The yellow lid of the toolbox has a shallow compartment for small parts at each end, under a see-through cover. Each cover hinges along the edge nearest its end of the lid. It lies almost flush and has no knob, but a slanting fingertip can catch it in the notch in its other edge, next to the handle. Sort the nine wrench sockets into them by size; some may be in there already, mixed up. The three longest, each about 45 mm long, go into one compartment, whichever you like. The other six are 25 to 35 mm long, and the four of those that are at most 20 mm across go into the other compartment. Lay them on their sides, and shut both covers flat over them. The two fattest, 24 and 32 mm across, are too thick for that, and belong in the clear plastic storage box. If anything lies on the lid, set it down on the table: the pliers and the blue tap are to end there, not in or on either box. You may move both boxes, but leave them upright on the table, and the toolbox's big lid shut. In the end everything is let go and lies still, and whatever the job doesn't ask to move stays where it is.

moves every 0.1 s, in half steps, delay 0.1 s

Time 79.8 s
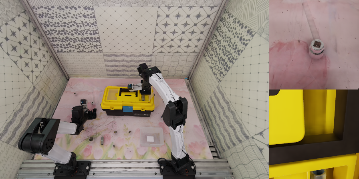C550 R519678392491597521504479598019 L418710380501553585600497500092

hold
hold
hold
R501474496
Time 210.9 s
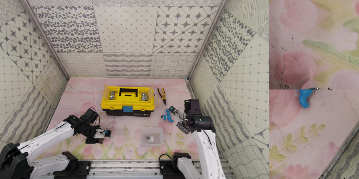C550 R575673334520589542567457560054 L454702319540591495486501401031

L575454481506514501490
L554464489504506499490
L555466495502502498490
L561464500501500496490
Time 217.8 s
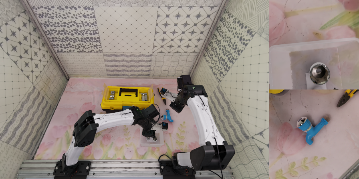C550 R562664357497595532563477574000 L532697329548587491483499401043

R474490515495494509500 L440450541503500504500
R476494513495496511500 L441452535503502504460
R472496515493494511500 L437448534502502502460
R469496520493494511500 L426440541504500502478
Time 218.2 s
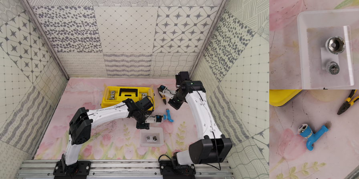C550 R559662360494595531562480576000 L522694337544589492486498401011

R472498515493494509500 L441440537
R474498513493496509500 L441436535504500497500
R474496511493496509500 L440434531505500495500
R472494517495496511500 L431432536505500495500
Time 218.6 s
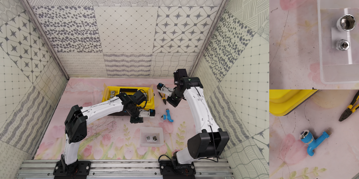C550 R556662364490595529561483578000 L513690344542591493489497401000

R474498511495496509500 L444438529505500495500
R474500511493496509500 L442436527507498493500
R472498513493496509500 L440434525505498493500
R470498516493494511500 L430430527505496493500
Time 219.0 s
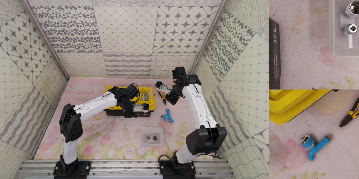C550 R554662367487595528560485579000 L504685351543590495491498400000

R474500511493496509500 L441438521505498493500
R475502507493496509500 L441438521507498493500
R475502507493496509500 L439434516507498491500
R472502511493496509500 L429428519509496491500
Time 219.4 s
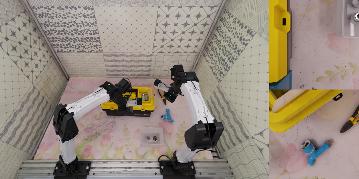C550 R551662370484595526559488580000 L495679356544590497495499400000

R475502509493496509500 L441434517509496491500
R475502509493496509500 L440432513509496491500
R475502507493496509500 L438434508509498491500
R472502511493496509500 L428430509509496489500
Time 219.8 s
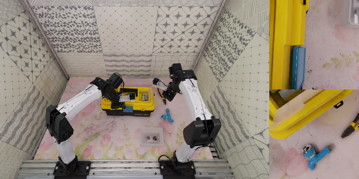C550 R549662372482595525558490581000 L486673360546589501500502400000

R477502505493496507500 L441438507509496491500
R477504505493496509500 L439434502511496489500
R477502505493496509500 L438436498511496491500
R475502509493496509500 L428430499511494489500
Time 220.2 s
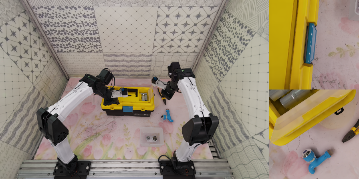C550 R547662374480595523557492582000 L476667363548587506504505400000

R477502505493496507500 L440440498509496491500
R477506503491496507500 L440442494511496493500
R478506501491496507500 L438444492513498494500
R475504505491496507500 L424440492515496494500
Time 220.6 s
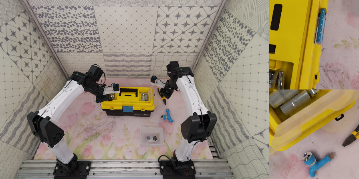C550 R546662376478595522556494583000 L466660366550586512510508401000

R478506501493498507500 L436446494513496496500
R478506501493498507500 L438452498514500500500
R480506501493498507500 L435458502516502504500
R479506505493498507500 L433466504514502504500
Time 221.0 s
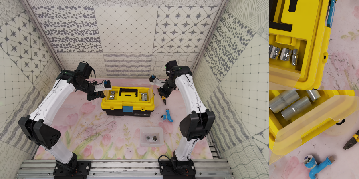C550 R544662377477595521555495583000 L455655368550585519514513402000

R477506505491496509500 L437488522513506512500
R477506503491496509500 L449508536510514519500
R478506501493496507500 L462522542507518523500
R478506499493496507500 L473548551501518526500
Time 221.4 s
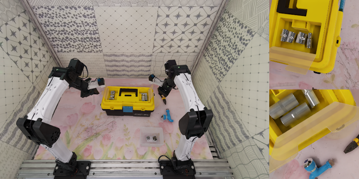C550 R542663379475595520555497584000 L447653373547585523511520403000

R478504499493496507500 L482562550498520530500
R482504500493498507500 L488542533499516522500
R484506498493498505500 L491532521502514518500
R484506496493498505500 L493522511502512514500
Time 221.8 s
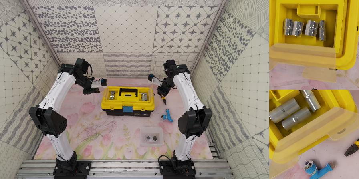C550 R541663380474594519554498584000 L445662382539590518502519402000

R470506498493498505500 L511510507503508510500
R454506498493498505500 L530508504503506508500
R434500498497498506500 L553498497503504504500
R422492498501500506500 L565488496506500503500
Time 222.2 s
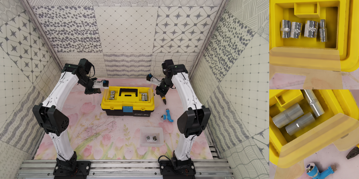C550 R538663380473594518553499585000 L447664382536592517496520402000

R417492504505502507500 L570488501508496499500
R418496510507504507500 L572494503508494499500
R432512512503506504500 L560512506506494499500
R446528513502506502500 L548526506502492500500
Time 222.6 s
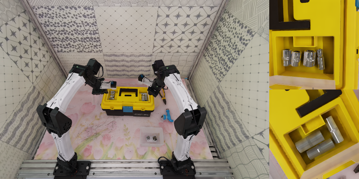C550 R525662379470593520551498586000 L459662381537591519493523403000

R466530512498506502500 L525530507500492502500
R477542509496506499500 L517532508499492504500
R481542508496504499500 L515534508499494504500
R479542505 L515536506
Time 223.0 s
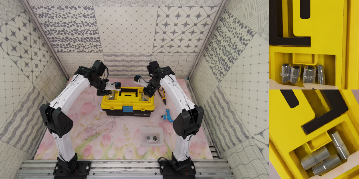C550 R520665380469593521552498585000 L464665381537591520495524403000

R481534504496502499500 L512536503
R487530506 L507532505
R491532505 L503530504
R492532503 L504522502499496504500
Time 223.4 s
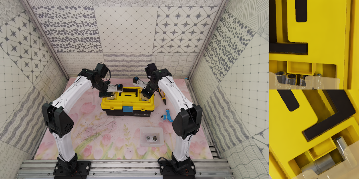C550 R518669380469593521553498585000 L466670382537591519495522403000

R494532501494502497500 L502522502
R494528501 L502522500498498504500
R494528501 L500524500
R494526499494500497500 L498520500
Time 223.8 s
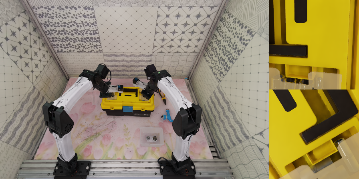C550 R518671380470593521553498585000 L466672382537591519495522403000

R494522499 L498518498
R494520499 L498514498
R494518499 L498514498
R494518497 L498512498
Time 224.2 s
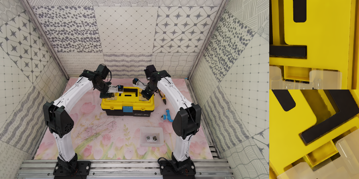C550 R517672380470593520553499585000 L466672382536591519495522403000

R496516498 L498512498
R498510498 L500508500
R500506498 L500504500
hold
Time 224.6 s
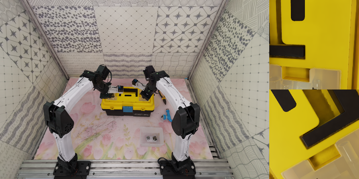C550 R517674380471594519553500585000 L466673382536592518496521402000

hold
R507478495 L493478495500496500500
R511452491500502502500 L485452492
R533446476500506502500 L460440479500486498500
R553446462501510504500 L440434468501480496500
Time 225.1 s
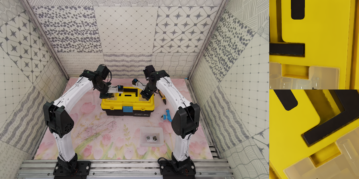C550 R517672380471594518553500585000 L466672382535592519497521402000

R570452444499514506500 L421442454499474494500
R559452451501512506500 L430446461501478494500
R553452448505512509540 L433448457505478493540
R551464444505512509540 L436458451503476492540
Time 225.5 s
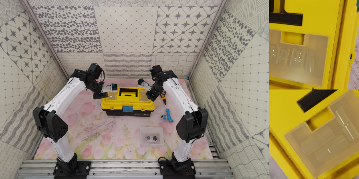C550 R526668374472594519559501581007 L457666377534592521507520402007

R561474435503514508540 L425464442503472490540
R548468456507512507540 L441460460505478491540
R544468457511512507540 L443462458507476491540
R545478449509512505527 L446472453507476491527
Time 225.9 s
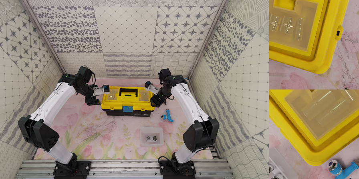C550 R534667366473594521564501577074 L447664369533591524520519404073

R556486439509516505511 L433484437503470490510
R542478455509514505500 L449476455507476491500
R540480457513514506500 L453476456509476489500
R540488453514516504500 L454486452509474489500
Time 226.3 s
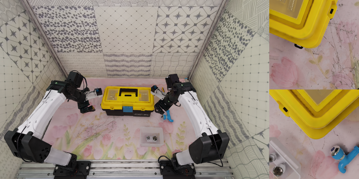C550 R542667358474593525569500572092 L438664361531591528533518407091

R552498438512518503500 L443498438507470491500
R538488454514514504500 L460488453509476491500
R536490456516514502500 L463490455513476492500
R534500456516514500500 L463500455513476494500
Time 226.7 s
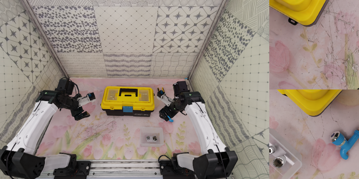C550 R549668349476592530575499566092 L430666352529590533545518413091

R537506448514516500500 L458508446511472493500
R534498458516514500500 L463498457513476496500
R528496469516512500500 L472496468513480496500
R521500478512510500500 L477498477510482497500
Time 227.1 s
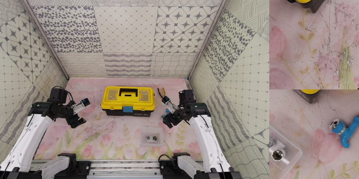C550 R554671341478591536580496560092 L424669343526588539556519419091

R516500482510508499500 L478502479510484497500
R514496486512506498500 L482498484510486499500
R514494488512506498500 L484496486510488499500
R511492491510506497500 L487492492510492499500
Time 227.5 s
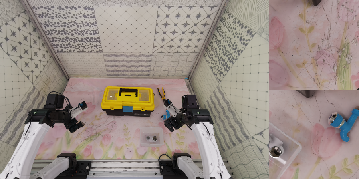C550 R556673337480590538582494557092 L422671339524588541562519424091

R513492494510506499500 L487492492510492499500
R513496494508506499500 L489494493510492499500
R513498492510506499500 L489494491510490499500
R509494491510504499500 L489494493510490499500
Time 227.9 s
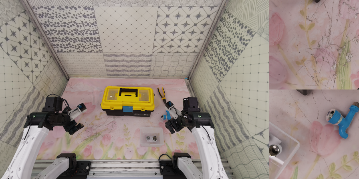C550 R557674335481590540584493554092 L421672337523587543564520426091

R507490495510504499500 L490490497508492499500
R504488501508502499500 L492488501508494499500
R504490502506502499500 L494488503508496499500
R504490502506502499500 L494488503508498499500
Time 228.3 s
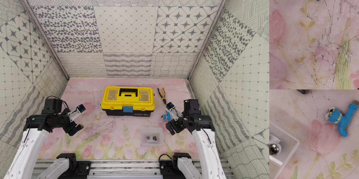C550 R558674334482589542584492553092 L420673336522587544566520427091

R504490502508502499500 L496488503508498499500
R504490502506500499500 L496486501508498499500
R502492500 L500488502508500499500
R502496500 L500490502
